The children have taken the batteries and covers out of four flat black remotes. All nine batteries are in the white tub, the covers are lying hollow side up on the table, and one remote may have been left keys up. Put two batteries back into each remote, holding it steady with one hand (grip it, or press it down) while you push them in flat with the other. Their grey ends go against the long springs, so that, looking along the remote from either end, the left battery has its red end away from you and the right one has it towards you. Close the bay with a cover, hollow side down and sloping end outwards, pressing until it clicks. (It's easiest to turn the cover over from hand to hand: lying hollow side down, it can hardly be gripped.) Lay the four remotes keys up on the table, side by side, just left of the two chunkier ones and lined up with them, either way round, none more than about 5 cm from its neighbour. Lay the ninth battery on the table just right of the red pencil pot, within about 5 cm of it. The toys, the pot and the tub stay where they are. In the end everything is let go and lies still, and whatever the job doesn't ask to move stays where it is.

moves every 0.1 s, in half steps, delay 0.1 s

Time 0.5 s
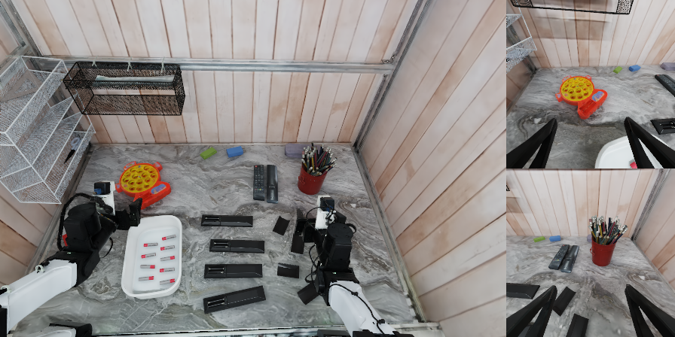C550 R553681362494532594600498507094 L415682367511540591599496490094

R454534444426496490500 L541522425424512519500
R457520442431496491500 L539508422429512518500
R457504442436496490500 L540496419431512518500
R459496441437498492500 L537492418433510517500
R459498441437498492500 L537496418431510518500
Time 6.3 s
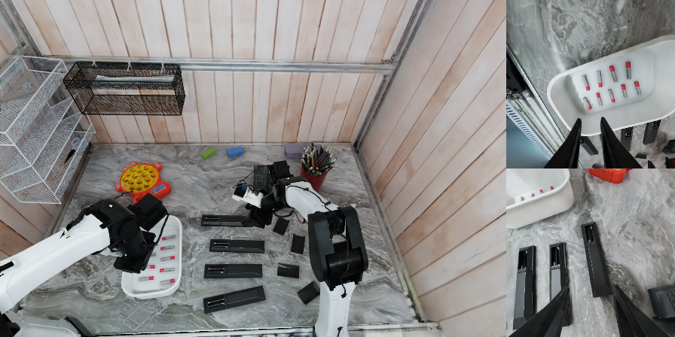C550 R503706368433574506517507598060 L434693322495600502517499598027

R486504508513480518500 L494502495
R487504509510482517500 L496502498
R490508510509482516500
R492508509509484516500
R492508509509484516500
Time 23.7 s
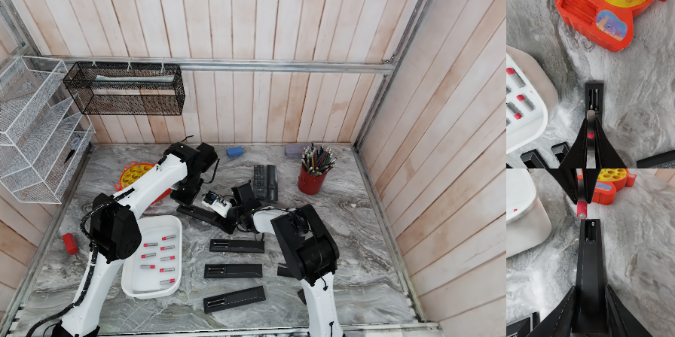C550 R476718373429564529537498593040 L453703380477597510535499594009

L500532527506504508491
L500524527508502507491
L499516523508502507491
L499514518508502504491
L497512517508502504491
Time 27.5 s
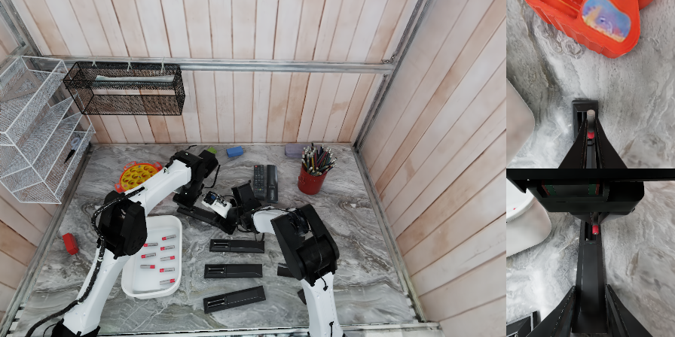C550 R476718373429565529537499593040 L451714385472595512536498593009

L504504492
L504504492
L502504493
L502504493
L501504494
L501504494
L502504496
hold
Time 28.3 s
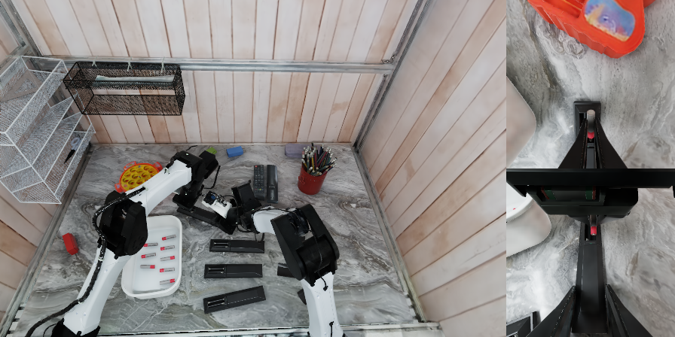C550 R476718373429564529537499593040 L450715384471595511536500593009

L503494500
L503494500
L503496500
L503496500
L503496500
L503496500
L503496500
L503496500
L503496500
L503496500
L503496500
L503496500
L503496500
L503496500
L508496497
L512496496
L518496494
L521496492
L521496492
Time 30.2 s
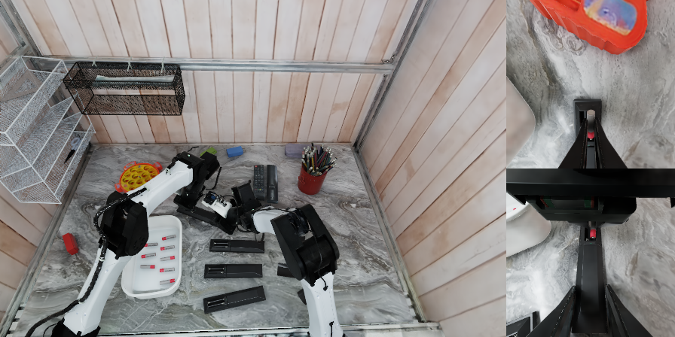C550 R476718373429564529537498593040 L452716384472595511537501593009

L512498496
L508500497
L506500495
R499502496 L508502494
R499502496 L508504494
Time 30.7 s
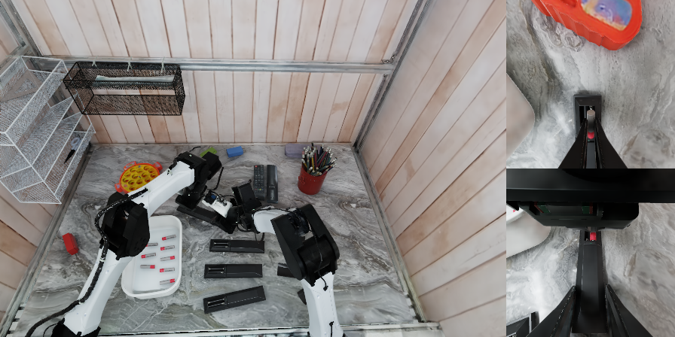C550 R476718374429564530537498593040 L453715384472595512537500593009

R499502496 L506504495
R499504496 L506508495
R499504496 L505510496
R499504496 L505512496
R499504496 L503512498
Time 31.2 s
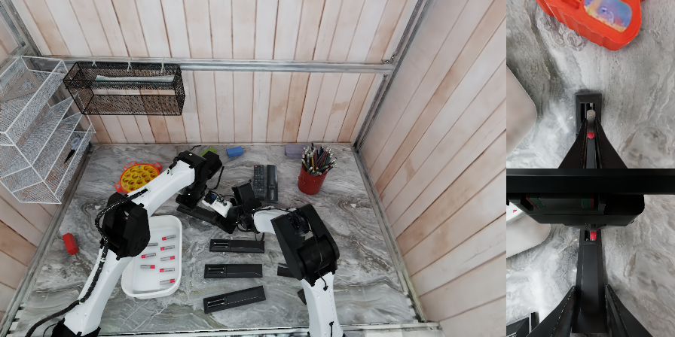C550 R476718374429564530537498593040 L453714383472595511536500593009

L503510498
L502508499
L500506500
L500506500
L500504500
L500504500
L500504500
L500504500
L500504500
hold
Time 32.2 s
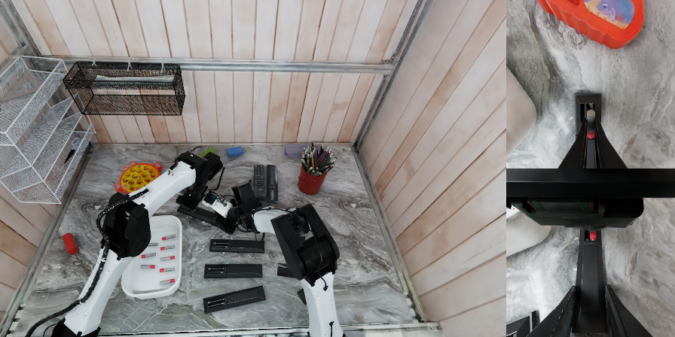C550 R476718373429564529537499593040 L453715383471595511536500593009

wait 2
L502484503503500498491
L504468505506500495491
L505452506510500493491
L507436510514500492491
L498440514513500491491
L490444517513500491491
L487446519511502492491
L489452518511500492491
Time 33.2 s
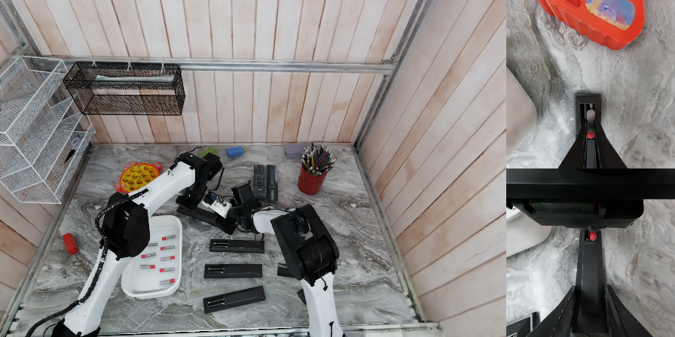C550 R476718373429564529537498593040 L453715383471595511536500593009

R504498502 L491458519510500493491
R504500502 L493464515508500494491
L492468513506500495491
L494470512506500495491
L494470512506498495491
L494470512506498495491
L494470512506498495491
L492470513506498495491
L492470513506498495491
L494470512506498495491
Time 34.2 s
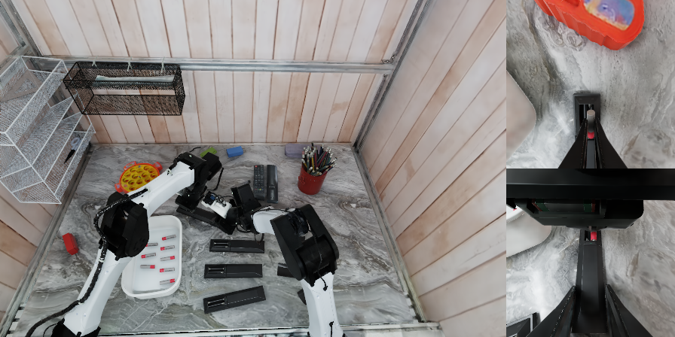C550 R476718373429564529537498593040 L453715383472595512537499593009

L494470512506500495491
L496472511506500498491
L496474508
L496480505
R506506498 L494488505
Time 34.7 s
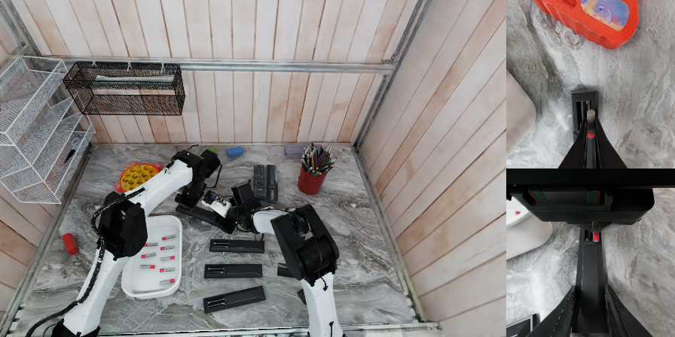C550 R475717373428563530536498593040 L454713384475596513537497593009

R506506498495502496490 L492492503
R506508498495502496490 L493496500
R506506498496502495490 L492498499
R503506498 L492498499
R504504499 L492498499
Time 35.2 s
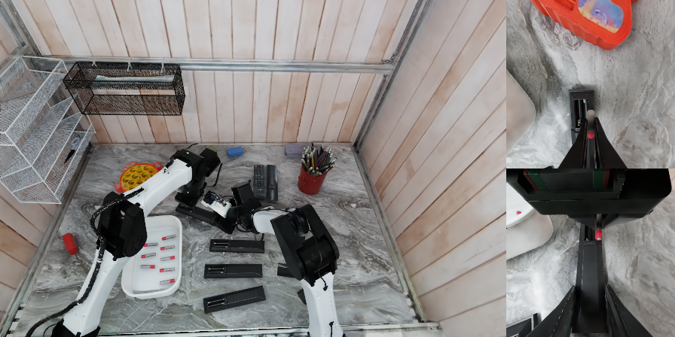C550 R475718373428563529536499593040 L454712384476596514537496593009

R504502502 L494498499
R502500503
R502500503
R501500504
hold
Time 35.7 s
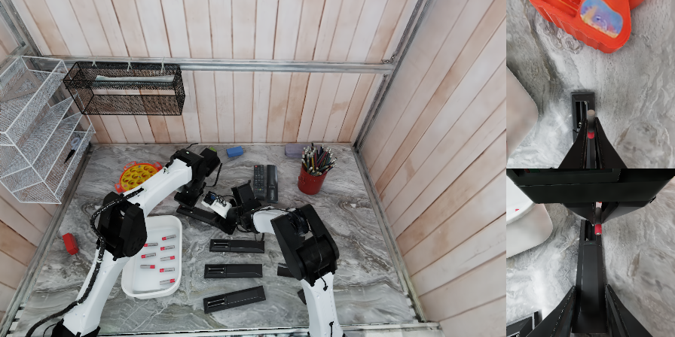C550 R476718373429564528536499593040 L453711384474596514537496593009

hold
hold
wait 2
L494508499
L487512499497500500491
L484516499
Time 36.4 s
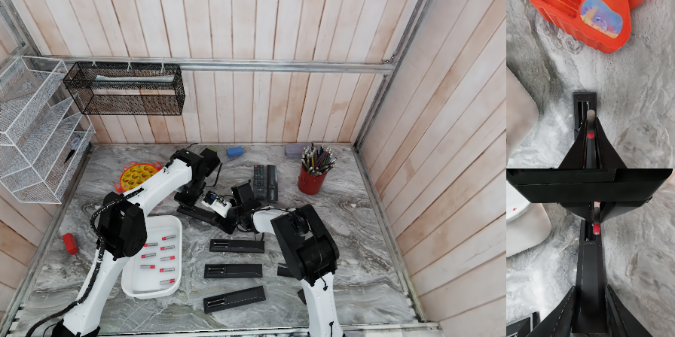C550 R476718373429564529537498593040 L453711384474596514537497593009

L486514501496500501491
L490514500
L497516500
L499520498496500501491
L498524497
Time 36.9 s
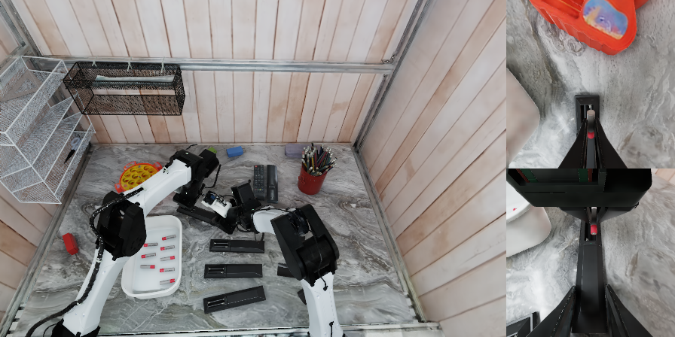C550 R476718373429564529537498593040 L452712384473595513537498593009

L498524497
L498524497
L498524497
L498524497
L498522497
L498520497
L498518497
L499516498
L499514498
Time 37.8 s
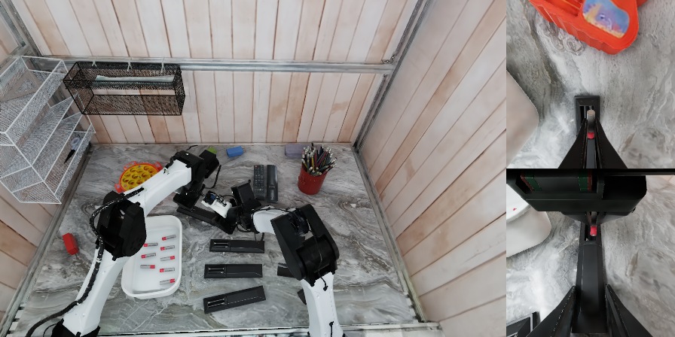C550 R476718373429564529537498593040 L452713384473595512538499593009

L499512498
L500506500
hold
hold
hold
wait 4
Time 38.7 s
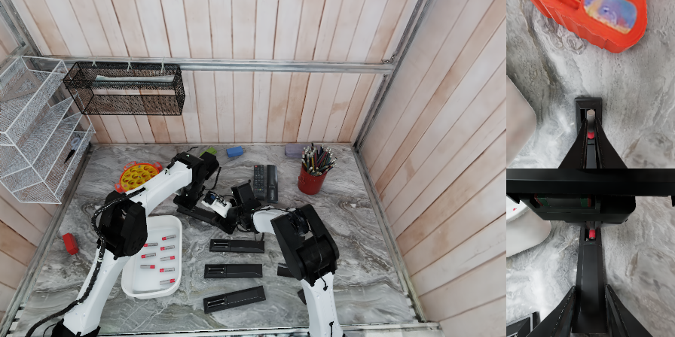C550 R476718373429564529537498593040 L451715383473596511537500593009

hold
L506498498
L510498497
L516500495
L522500493
L518500491
L512500493
L512498493
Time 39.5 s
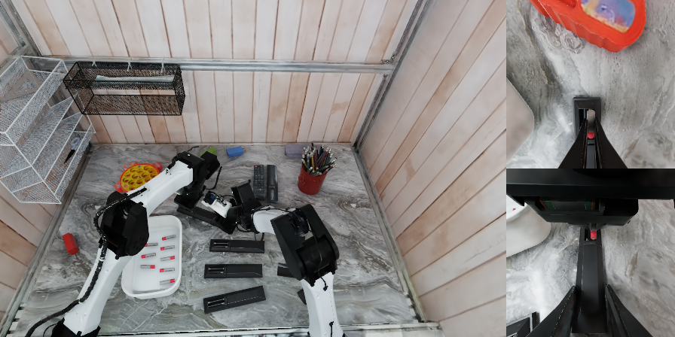C550 R476718373429564529537498593040 L452716384473596511537500593009

L512498493
L512498493
L512498493
L511498494
L506498495
L505498496
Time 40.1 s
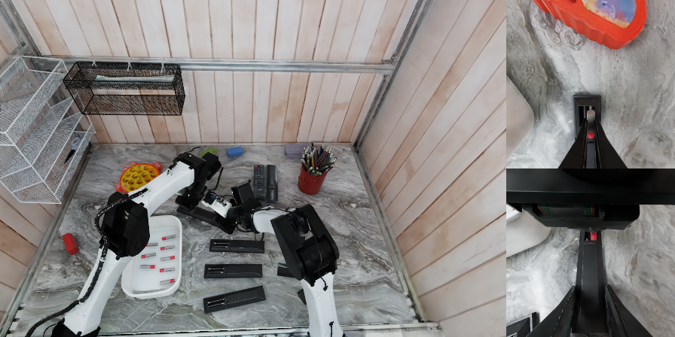C550 R476718373429564529537498593040 L453716384473596511537500593009

L505498496
L505498496
L505498496
L505498496
L503498498
L503498498
L503498498
